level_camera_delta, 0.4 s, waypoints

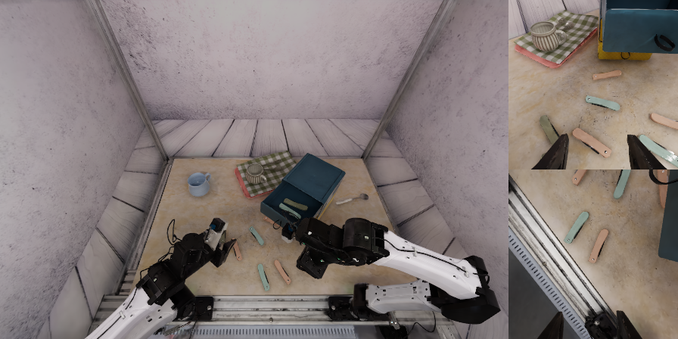R 147 661 221, -29 94 16, 59 5 81, 46. L -95 705 310, 57 46 68, 78 -4 -62, 48. Camera 903, 0 75 66, 100 0 0

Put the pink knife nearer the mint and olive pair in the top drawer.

R460649503499539496500 L500500500500500500501
